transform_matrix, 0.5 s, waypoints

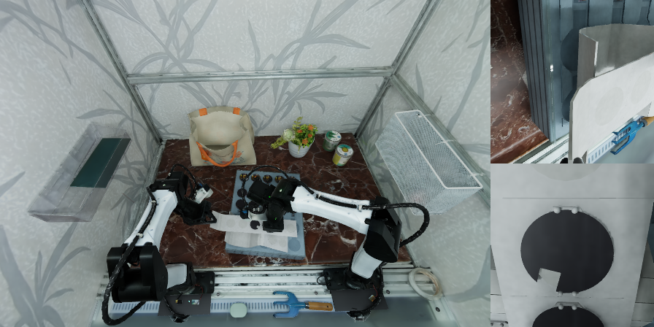R 175 -10 121, 1 10 -100, 100 -9 0, 50. L 184 200 149, -9 -62 -78, -9 -77 63, 0. Camera -106 65 881, 60 1 -80, -2 -100 -3
right matrix: 0.086 0.996 0.009 0.175 0.992 -0.086 0.096 -0.010 0.097 0.000 -0.995 0.121; gripper: 0.050
left matrix: 0.992 -0.087 -0.088 0.184 -0.123 -0.774 -0.621 0.200 -0.014 0.627 -0.779 0.149; gripper: 0.000

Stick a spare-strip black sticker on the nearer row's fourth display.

right matrix: 0.080 0.997 0.009 0.173 0.991 -0.080 0.110 -0.007 0.110 0.000 -0.994 0.123
left matrix: 0.993 -0.089 -0.082 0.185 -0.121 -0.777 -0.618 0.200 -0.009 0.623 -0.782 0.149
